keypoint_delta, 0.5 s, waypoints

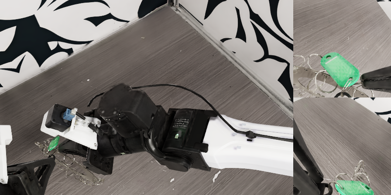R -151 522 197, -88 47 4, 5 2 100, 2. L -188 528 166, 39 57 73, 86 -50 -8, 17. Camera 753, 0 86 50, 100 0 0

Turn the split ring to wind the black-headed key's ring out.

R502507500507509503506509494 L494503500479509504506493500
